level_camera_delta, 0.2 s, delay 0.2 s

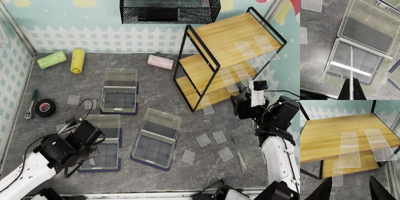R 384 668 381, -22 45 87, 97 3 23, 60. L -200 746 186, -2 96 29, 91 -10 39, 7. Camera 863, 4 88 47, 100 -4 0

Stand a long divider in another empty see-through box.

R501496502502501499501 L496500493498500499493
